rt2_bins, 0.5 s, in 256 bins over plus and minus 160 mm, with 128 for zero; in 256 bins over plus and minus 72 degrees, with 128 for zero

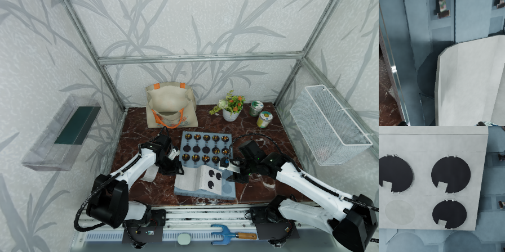R 160 -105 130, 8 56 -82, 99 -16 -1, 51. L 187 140 92, -13 -48 -87, -15 -85 50, 49. Camera -106 65 881, 60 1 -80, -2 -100 -3

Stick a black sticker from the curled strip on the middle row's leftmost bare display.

0 130 130 122 128 128 128 118 128 128 127 128 128 128 235
